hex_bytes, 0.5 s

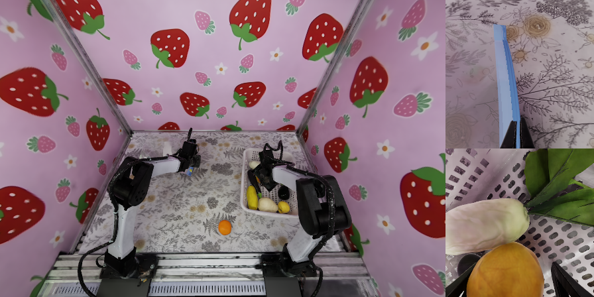R 206 763 423, 4 92 38, 64 27 -72, 82. L -167 780 561, 8 76 65, 99 1 -14, 3. Camera 796, 0 77 64, 100 0 0

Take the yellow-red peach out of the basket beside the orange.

8057FD7CE800808808708800800800800800800FFF
